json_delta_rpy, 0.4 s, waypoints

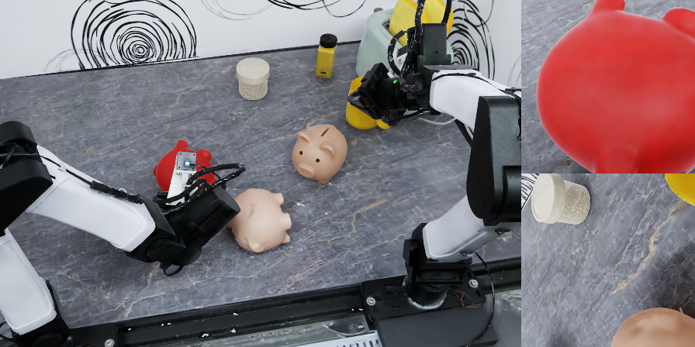R 347 -271 168, 67 41 -62, -29 -62 -72, 8. L 237 83 75, 88 2 -47, -9 -97 -21, 43. Camera -322 25 780, 64 -11 -76, -17 -99 0

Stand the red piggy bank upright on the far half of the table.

{"right": {"position": {"x": -0.3, "y": -0.7, "z": -0.4}, "rotation": {"roll": 0.1, "pitch": 0.3, "yaw": -0.1}, "grip": 0.08}, "left": {"position": {"x": 2.3, "y": -3.3, "z": -4.2}, "rotation": {"roll": -1.0, "pitch": 0.9, "yaw": -1.3}, "grip": 0.45}}
